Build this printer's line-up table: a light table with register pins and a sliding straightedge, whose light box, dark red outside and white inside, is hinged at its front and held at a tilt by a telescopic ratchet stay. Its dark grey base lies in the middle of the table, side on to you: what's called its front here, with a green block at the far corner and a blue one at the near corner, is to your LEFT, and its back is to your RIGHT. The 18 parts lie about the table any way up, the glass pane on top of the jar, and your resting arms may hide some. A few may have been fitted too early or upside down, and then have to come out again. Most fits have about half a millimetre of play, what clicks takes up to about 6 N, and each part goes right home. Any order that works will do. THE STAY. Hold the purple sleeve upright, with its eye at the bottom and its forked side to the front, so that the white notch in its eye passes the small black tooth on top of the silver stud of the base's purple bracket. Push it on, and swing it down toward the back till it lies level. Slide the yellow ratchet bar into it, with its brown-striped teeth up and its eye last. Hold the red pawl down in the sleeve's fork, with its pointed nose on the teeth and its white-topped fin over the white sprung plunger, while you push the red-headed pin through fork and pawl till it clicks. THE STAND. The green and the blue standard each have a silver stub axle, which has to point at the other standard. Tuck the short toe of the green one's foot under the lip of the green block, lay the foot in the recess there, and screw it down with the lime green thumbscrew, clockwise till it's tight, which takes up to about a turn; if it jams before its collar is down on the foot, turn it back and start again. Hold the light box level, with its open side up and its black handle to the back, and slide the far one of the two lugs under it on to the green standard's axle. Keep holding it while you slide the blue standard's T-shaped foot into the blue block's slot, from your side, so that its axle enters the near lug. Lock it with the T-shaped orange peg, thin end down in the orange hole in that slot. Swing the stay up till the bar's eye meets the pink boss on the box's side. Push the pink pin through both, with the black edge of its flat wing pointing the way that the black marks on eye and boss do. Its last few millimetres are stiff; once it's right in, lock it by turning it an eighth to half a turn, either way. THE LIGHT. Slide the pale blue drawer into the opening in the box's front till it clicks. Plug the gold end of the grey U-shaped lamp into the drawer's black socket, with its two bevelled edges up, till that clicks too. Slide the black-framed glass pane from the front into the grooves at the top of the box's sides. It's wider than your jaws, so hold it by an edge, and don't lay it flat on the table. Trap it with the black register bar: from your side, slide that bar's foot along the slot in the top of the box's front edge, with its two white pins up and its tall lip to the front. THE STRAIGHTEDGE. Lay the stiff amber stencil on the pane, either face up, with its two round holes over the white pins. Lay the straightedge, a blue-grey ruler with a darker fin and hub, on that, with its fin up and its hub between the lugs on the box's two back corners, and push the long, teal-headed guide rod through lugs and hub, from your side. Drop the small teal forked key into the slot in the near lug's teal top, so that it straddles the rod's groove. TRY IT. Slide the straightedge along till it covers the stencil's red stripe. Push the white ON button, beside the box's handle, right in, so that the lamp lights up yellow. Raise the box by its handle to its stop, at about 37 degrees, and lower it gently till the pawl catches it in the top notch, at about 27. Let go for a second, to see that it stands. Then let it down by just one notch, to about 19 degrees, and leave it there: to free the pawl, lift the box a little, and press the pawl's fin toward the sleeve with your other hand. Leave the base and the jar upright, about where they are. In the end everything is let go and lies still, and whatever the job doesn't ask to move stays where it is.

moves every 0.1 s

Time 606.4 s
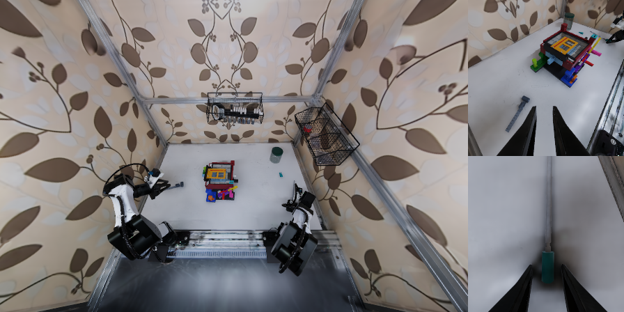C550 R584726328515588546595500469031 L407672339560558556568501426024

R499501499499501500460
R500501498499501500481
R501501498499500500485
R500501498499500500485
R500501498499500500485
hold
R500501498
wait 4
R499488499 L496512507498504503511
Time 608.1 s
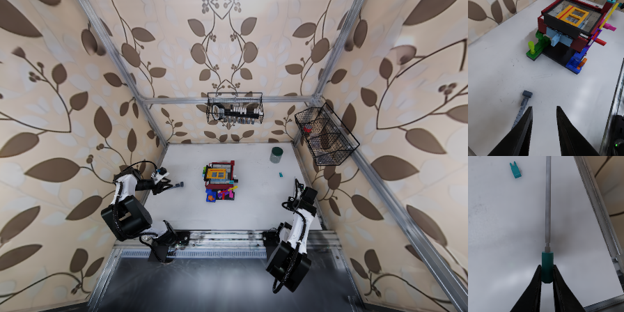C550 R579708326515587547596499471015 L402689348560570538555498416034

R452444481499499506490 L473565537494522522500
R455451478498502507490 L473565535494523522500
R466461479498505506490 L476557530495522520500
R473465482499506505490 L479551525495520517500
R479468486502508504490 L487533513497514512500
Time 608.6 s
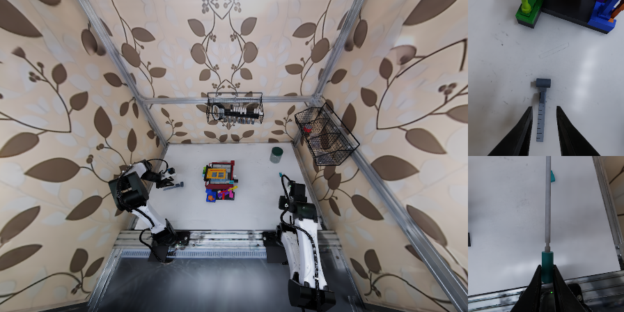C550 R561692320506589546598504480015 L392711362549585518532501405034

R483469490504508503490 L493519504498509507500
R485470493505508503490 L499509498498505503500
R487471495506509503490 L501506497498503501500
R488472497507509503490 L502506497498502500500
R489474498507509503490 L503506497498502500500
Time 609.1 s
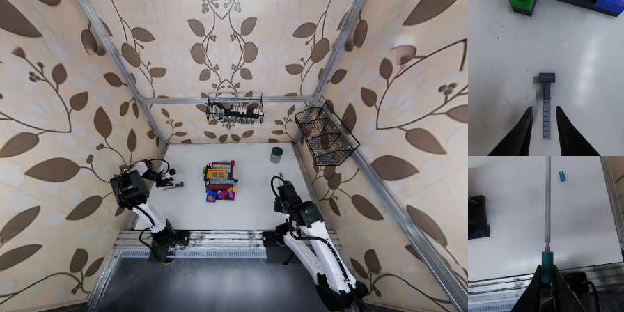C550 R552684315502588547598507482015 L391713363546588516528503404034

R489475499507510503490 L503506497
R489475500507510503490 L503505497
R488475500507510504490 L502504497
R488476501508510505490 L502503498
R486476500509510506490 L502502498
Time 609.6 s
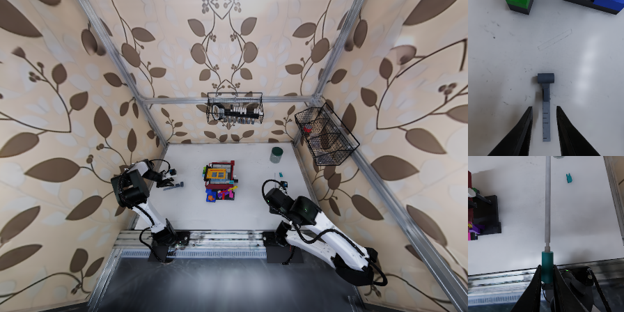C550 R545679312500588548598509484015 L391714363546588514526502404034

R484476499509509507490 L502502498
R480475498509509511490 L501502498
R477475498510510515490
R470476496510509518490
R464477494510508519490
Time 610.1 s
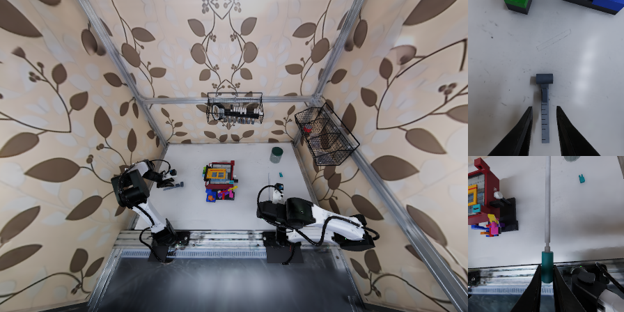C550 R534673307490584553597520487015 L391714362546588514526501403034

R450481490510506519490
R438485486510504518490
R427494483509502525490
R420501482507501533490
R421508482503499538490
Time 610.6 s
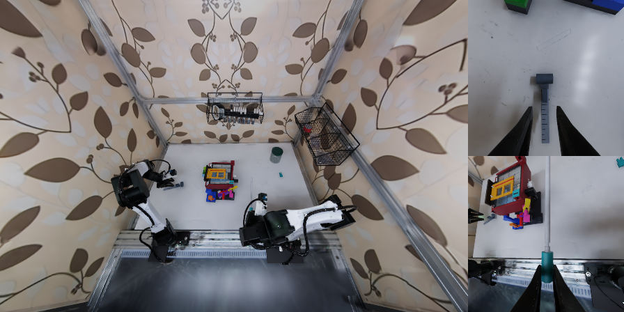C550 R511675299474577558593537493015 L391714362546588514526501403034

R423511482500497539490
R427509482497496537490
R431505482496494535490
R448494487497495527490
R464487491499497520490
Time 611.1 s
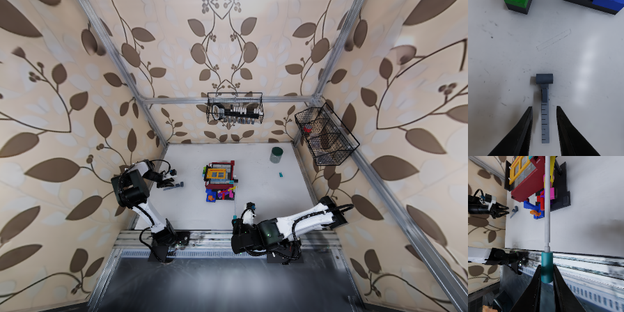C550 R492684293449567553578563495016 L391714362546588514526501403034

R476482495500498514490
R485486497500499509490
R490489498501499506490
R492491499501499505490
R494492499501499504490
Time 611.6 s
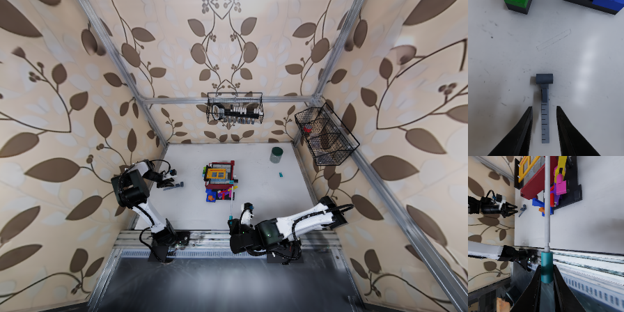C550 R488681292443564552572569495016 L391714362546588514526501403034

R496494500501500503490
R498495500
R499496501
R500497501
R500498501
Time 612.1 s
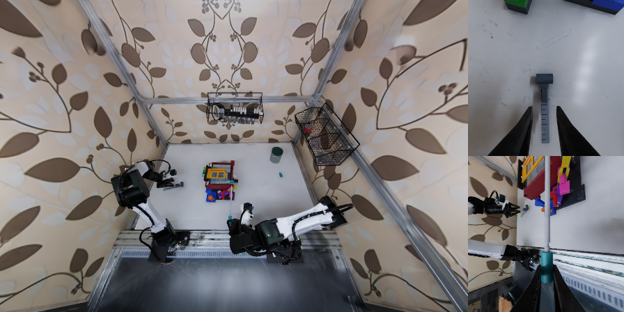C550 R488681292442562552571570496016 L391714362546588514526501403034

R500498500
hold
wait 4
L504506501
L508512503
L508512503
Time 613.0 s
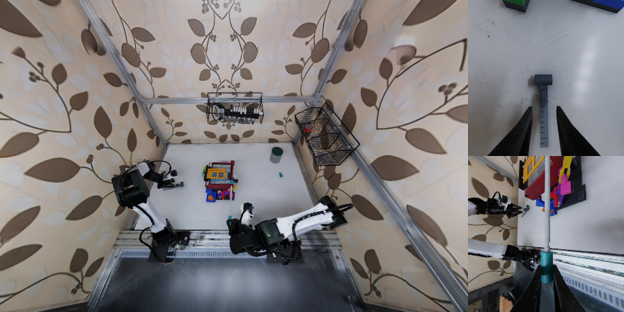C550 R487680292441562552571570496016 L393717362546588513526500403034

L508511505
L506509506
L506509506
L505507505
L504506504
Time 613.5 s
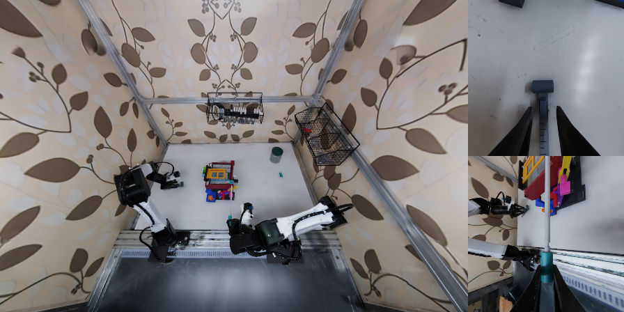C550 R487680292442562552571570496016 L395721363546588513526501403034

L504505504
L506506504
L506507504
L505506503
L503503503
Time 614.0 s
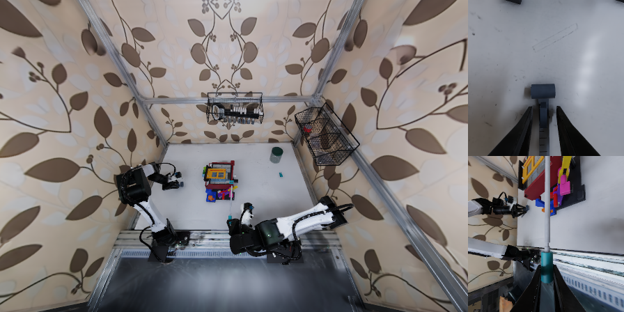C550 R488680292442562552571570496016 L396723363546588513526501403034

L502501503
L502499503
L502499502
L502499502
L502499502
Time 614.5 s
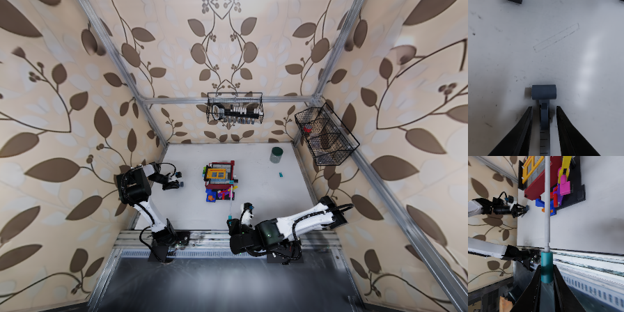C550 R488680292442562552571570496016 L396723363546588513526501403034

hold
hold
L500499501499500500466
L500499501500500500466
L500499501500500500487
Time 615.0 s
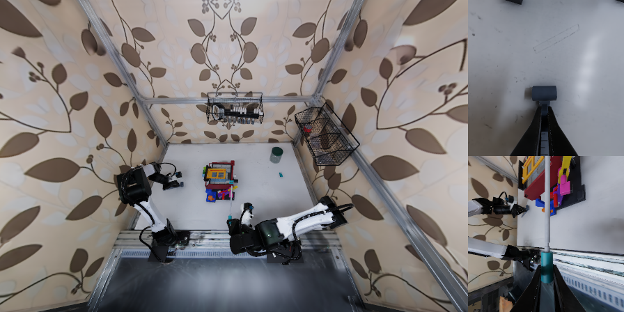C550 R488680292442562552571570496016 L397723363546588513526501403009

L500499501500500500493
L500499501500500500493
L500499501500500500493
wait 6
R500510500 L500488499
R499520500 L500475499
R500520501 L508459499
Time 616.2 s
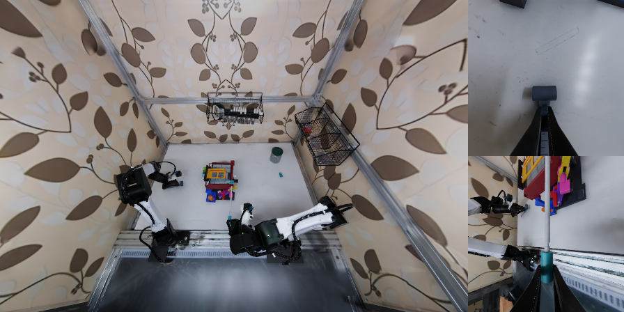C550 R487682292441562552571570496016 L397721364546588512526500404009

R501516501 L517446497500502501493
R499508500 L535436495500504501493
R499506500 L549433493500505502492
R500507500 L558436489498504501492
R501508501 L559440488497503501492
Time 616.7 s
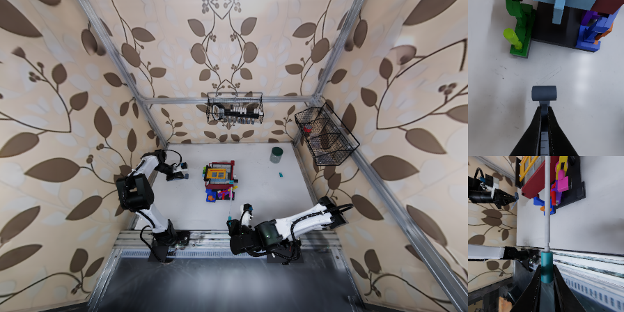C550 R487683292441562552570571496016 L414698365546588510517503401009

R501507501 L558443489497502502492
R501505501 L558446490498502502492
R500502501 L561451489498501502492
L562454489499501502492
R500502501 L564461491499501502492
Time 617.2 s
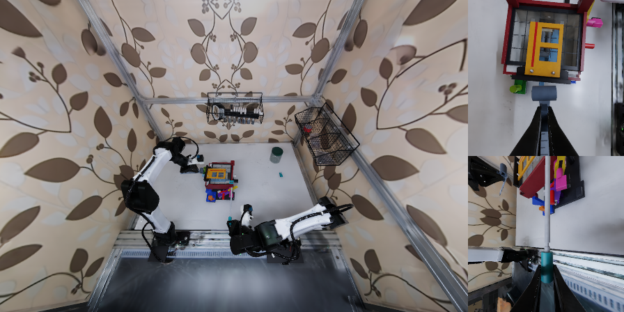C550 R487685292441562552570571496016 L443678363547588505506502400009

L565468494500501502492
L567482497499501501492
L569493499498501501492
L568500502498501501492
L566502504500501500492
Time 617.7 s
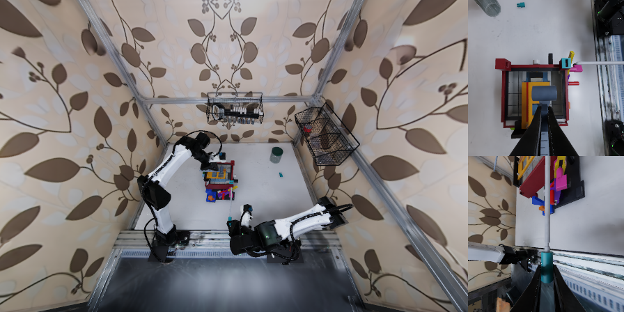C550 R487685292441562552571571496016 L474671359548588498496499400009

L549509506
L533515508502498499492
L515518511504497499492
L507522514505497499492
L502517513505497499492
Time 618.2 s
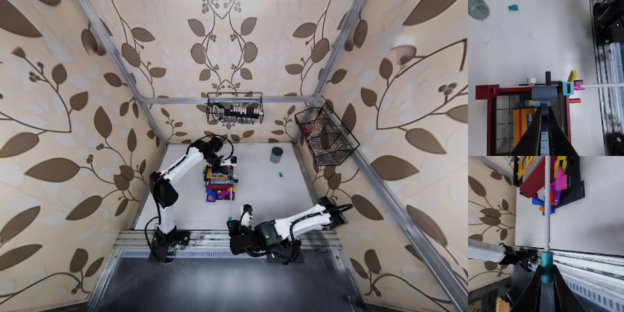C550 R487685292441562552571570496016 L485679357547588493495495400009

L501505514506498498492
L502496514507498498492
L501494512507498498492
L501494511507498498492
L500494512507499498492
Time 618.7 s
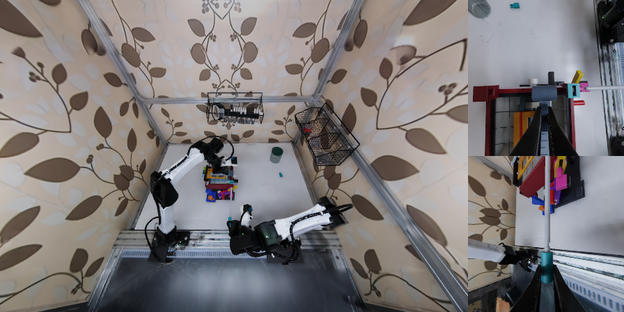C550 R487685292441562552571570496016 L486680359547588495496497400009

L499495509505499499492
L499496505504499499492
L498496502
L498496501
L499495500
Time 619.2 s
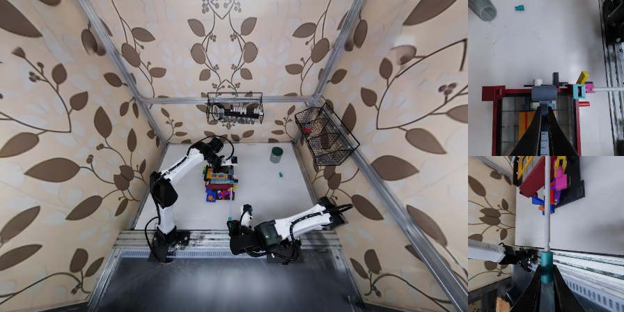C550 R487685292441562552571570496016 L486680360548588499496501400009

L499496500
L499498500
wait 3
L499504500
L499507501499500498492
L499512500
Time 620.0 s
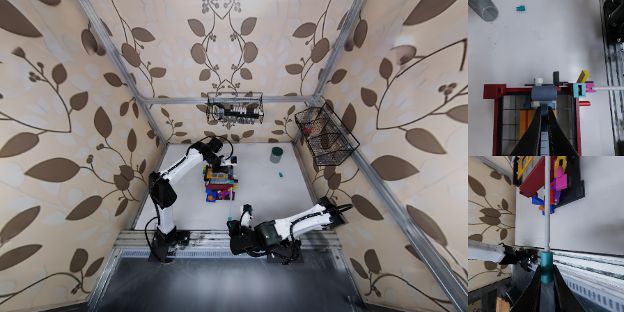C550 R487685292441562552571570496016 L485680361548588500497501400009

L501513501
L503511500
L505508500
L504508500
L504506499
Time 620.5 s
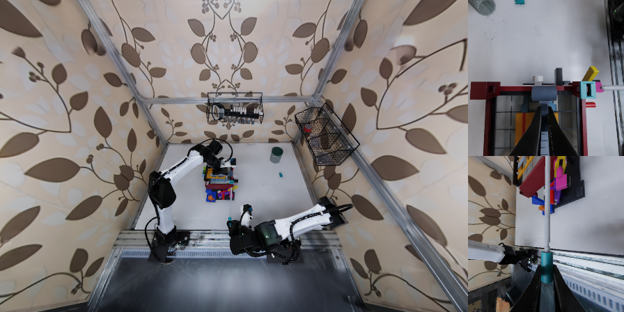C550 R487685292441562552571570496016 L485685361548588500498501400009

L504506499
L504505499
L504503499
L503502498
L503502498
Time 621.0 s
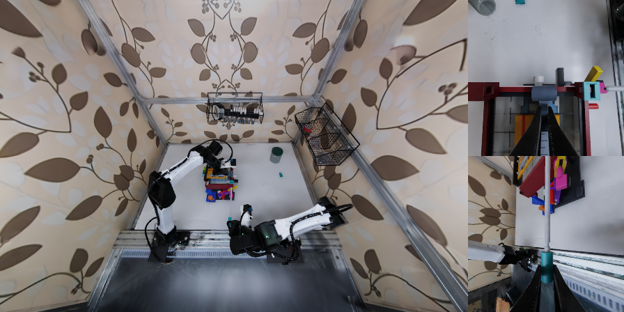C550 R487685292441562552571570496016 L485686361549587500498502400009

L503502498
L503503498
L503503498
L503503498
L503502498
L503503498
L502503498
L502503498
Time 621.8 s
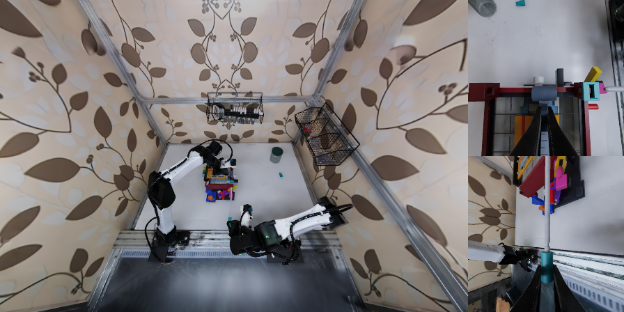C550 R487685292441562552571570496016 L485686361550587500498502400009

L502503498
L502503498
L501503499
L501503499
R501500502 L500503500
R501500505 L500503500
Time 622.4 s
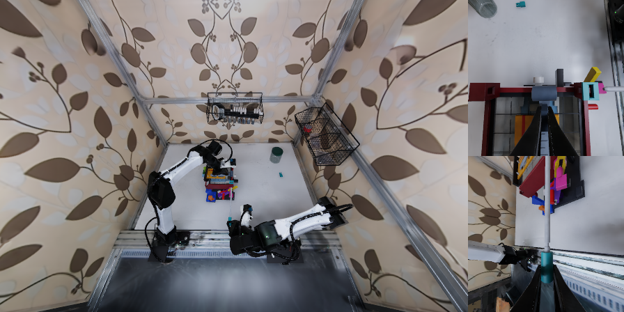C550 R487685292441562552571570496016 L485686361550586500498501400009

R501500508 L500503500
R500498509 L500503499
R499496505 L500503500
R498495501 L500503500
R498496499 L500503500
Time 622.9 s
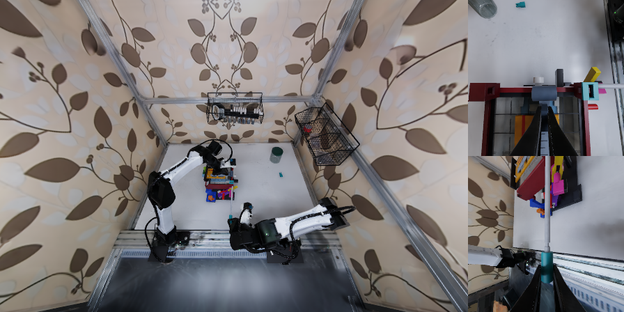C550 R488686295443563553572569496016 L485685361550586500498501400009

R498496500 L500503500
R498496500 L500503500
R498496500 L500503500
R498496500 L500503500
R499497500 L500503500
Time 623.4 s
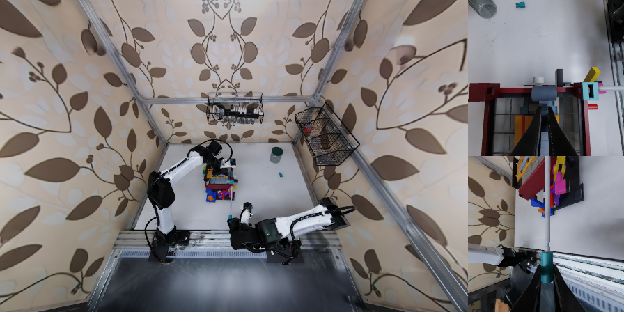C550 R488685295441562552571570496016 L485685361550586500497501400009

L500503500
L500503500
L500503500
L500503500
R498500500 L500503500
R496501500 L500503500
R496501502 L500503500
R497501503 L500503500
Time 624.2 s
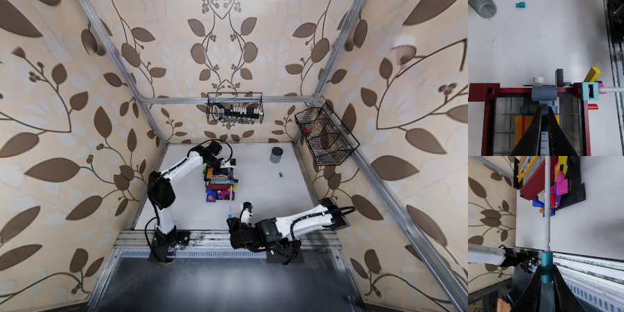C550 R487685295441562552570571496016 L485686361550586500497501400009

R498502503 L500503500
R499502501 L500503500
R499502499 L500503500
R499502499 L500503500
R499502499 L500503500
R500502499 L500503500
R499502499 L500503500
R500502499 L500503500
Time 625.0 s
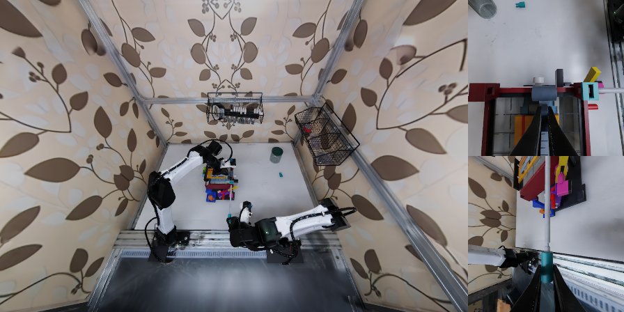C550 R487685296441562552571571496016 L485686361550586500497501400009

L500503500
L500503500
L500503500
R500501502 L500503500
R500500503 L500503500
R500500504 L500503500
R500500505 L500503500
